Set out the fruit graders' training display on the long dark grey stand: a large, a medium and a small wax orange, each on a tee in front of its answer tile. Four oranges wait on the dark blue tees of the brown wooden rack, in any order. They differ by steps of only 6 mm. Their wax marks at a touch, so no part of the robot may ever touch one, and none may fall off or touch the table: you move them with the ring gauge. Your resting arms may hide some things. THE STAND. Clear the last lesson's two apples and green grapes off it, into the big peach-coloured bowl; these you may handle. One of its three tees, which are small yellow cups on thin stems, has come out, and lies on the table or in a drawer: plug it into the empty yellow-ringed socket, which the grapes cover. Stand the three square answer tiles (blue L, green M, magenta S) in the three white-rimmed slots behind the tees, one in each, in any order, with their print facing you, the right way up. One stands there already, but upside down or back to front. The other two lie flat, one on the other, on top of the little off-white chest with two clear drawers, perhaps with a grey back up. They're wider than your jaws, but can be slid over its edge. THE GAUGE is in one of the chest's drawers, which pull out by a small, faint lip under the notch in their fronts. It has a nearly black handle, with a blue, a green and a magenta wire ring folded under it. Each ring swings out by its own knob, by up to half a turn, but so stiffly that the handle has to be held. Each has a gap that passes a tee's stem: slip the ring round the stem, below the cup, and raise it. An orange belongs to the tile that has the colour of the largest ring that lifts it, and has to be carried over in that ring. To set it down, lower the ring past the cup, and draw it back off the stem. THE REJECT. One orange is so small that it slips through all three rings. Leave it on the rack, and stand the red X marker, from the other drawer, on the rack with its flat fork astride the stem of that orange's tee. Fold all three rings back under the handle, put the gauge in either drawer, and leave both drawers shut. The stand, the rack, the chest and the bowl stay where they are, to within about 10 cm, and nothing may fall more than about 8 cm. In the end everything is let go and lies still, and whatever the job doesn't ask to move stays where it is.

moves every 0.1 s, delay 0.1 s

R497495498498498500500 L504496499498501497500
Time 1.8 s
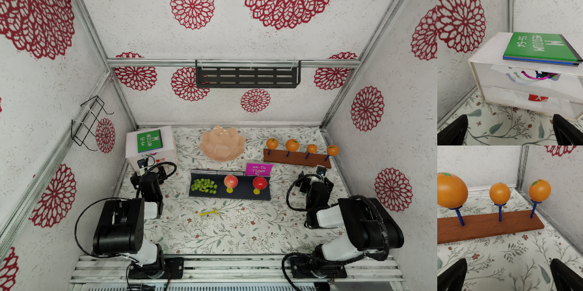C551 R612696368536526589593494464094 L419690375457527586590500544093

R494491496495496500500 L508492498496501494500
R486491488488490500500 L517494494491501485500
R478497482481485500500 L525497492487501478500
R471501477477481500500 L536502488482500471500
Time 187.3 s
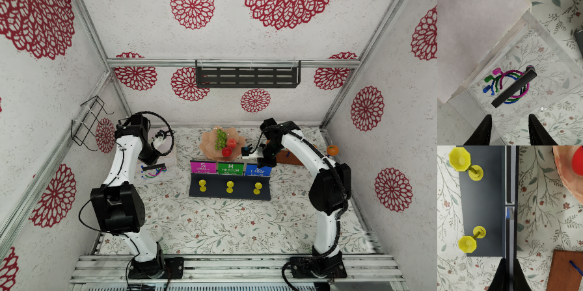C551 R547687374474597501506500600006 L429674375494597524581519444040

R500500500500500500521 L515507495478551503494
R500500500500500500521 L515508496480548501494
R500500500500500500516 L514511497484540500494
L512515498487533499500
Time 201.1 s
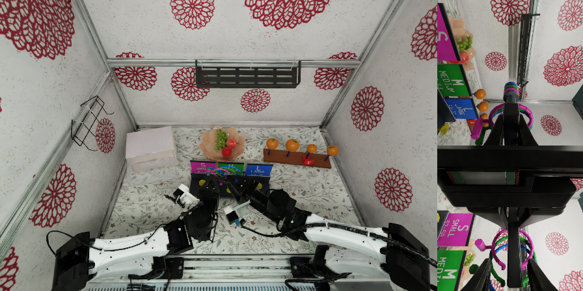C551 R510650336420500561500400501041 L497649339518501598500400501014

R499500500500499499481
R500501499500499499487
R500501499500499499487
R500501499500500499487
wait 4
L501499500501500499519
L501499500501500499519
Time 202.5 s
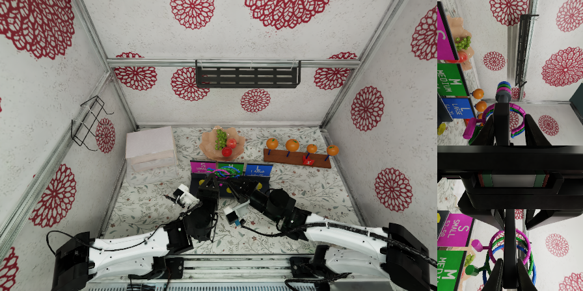C551 R510650336420501560499400500014 L497648339518499598498400500031

R501498501 L496504487499499502500
R501498501 L493504481499497502500
R504497500497500504490 L490504477500497506500
R507497500493500506490 L489505477500496509500
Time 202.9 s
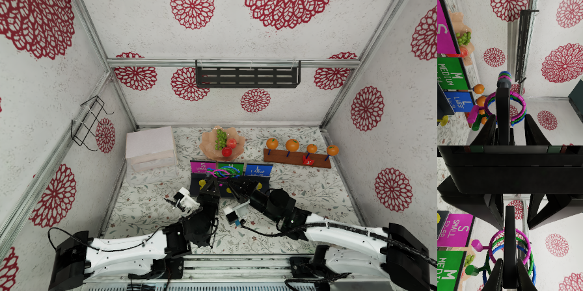C551 R509650336420501560499400500014 L498648334521499598498400500031

R514496501488500510490 L496505482502498520500
R520496502484500513490 L504504487504500529500
R527498502480500515490 L513503492507502541500
R531502501477499516490 L520500494510503549500
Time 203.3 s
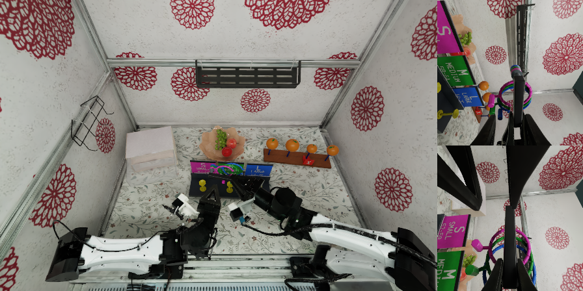C551 R514645336421497561510401508014 L498648327523500597511401497031

R532506500475499517490 L525495495512505553500
R531508499475499518490 L529494495513507556500
R529511497474498518490 L531493494515508557500
R529512497474498518490 L532492493516509557500
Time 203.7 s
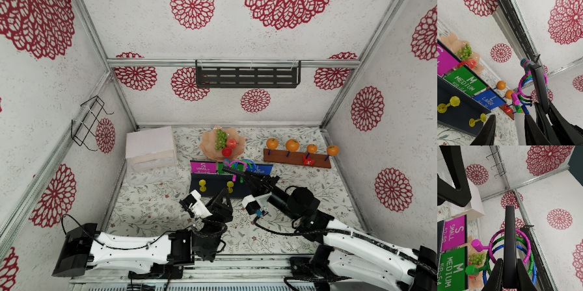C551 R525641337423492563530408524014 L506648326528502596556418486031

R528513496474498519490 L533494493517510558500
R527514495474498519490 L534494493518511558500
R525516494474497519490 L533494493519511557494
R525517494474497519490 L534494492520512557494
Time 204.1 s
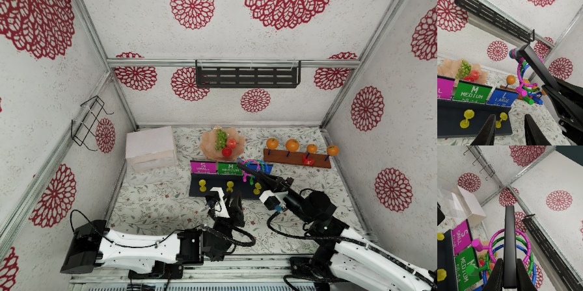C551 R535639335425488565548422541014 L516647324535504594586460469030

R524519494474496520490 L534495492521512557493
R522520494474496520490 L534495492522513556500
R520521494474496519490 L532495493521512551494
R519520493475496519490 L531495493520512547500
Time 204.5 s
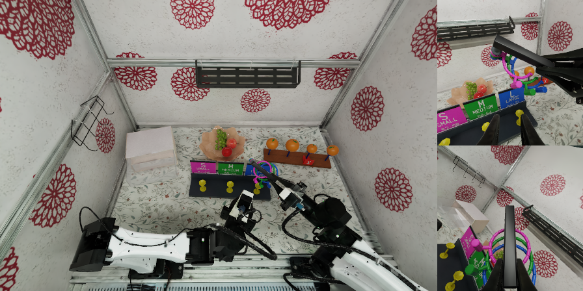C551 R545638333428483567563443553014 L526645321543507590589514456022

R516521495478497517490 L526495496517509536500
R514522496481497514490 L522494500513507528500
R509521499485498510490 L516496505509505518500
R506518501489499506490 L513495509505503511500
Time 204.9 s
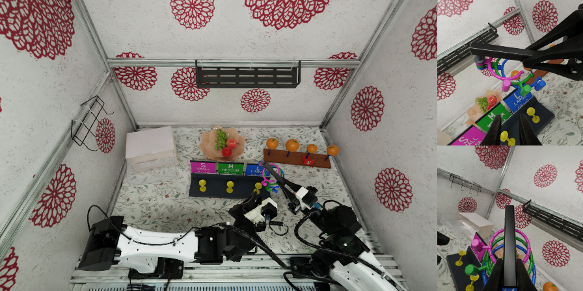C551 R552639330430480569571463561014 L534645320549509587573550454019

R501517502491499503490 L510496513503501505500
R499516503493499501490 L509495516
R499516504494499500490 L508495514
R499515504495499499490 L507493511
